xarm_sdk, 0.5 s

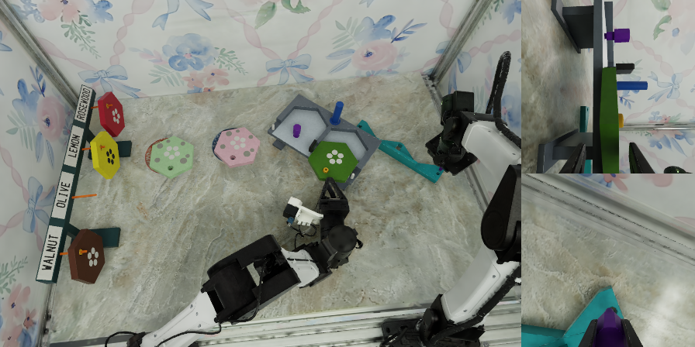R 397 -461 70, 15 -38 -91, -92 -40 2, 19. L 354 -136 85, 99 -11 -2, 2 -3 100, 36. Camera 3 52 853, 47 -2 -88, -9 -100 -2
right.set_servo_cartesian([396.7, -461.1, 70.4, 178.9, -24.2, -65.9])
right.set_gripper_position(178)
left.set_servo_cartesian([354.2, -135.7, 84.6, 91.3, -1.7, 83.9])
left.set_gripper_position(329)

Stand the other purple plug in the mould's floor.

right.set_servo_cartesian([396.7, -461.1, 70.5, 178.9, -24.2, -65.9])
right.set_gripper_position(0)
left.set_servo_cartesian([361.4, -129.0, 87.8, 90.5, -0.8, 85.3])
left.set_gripper_position(328)
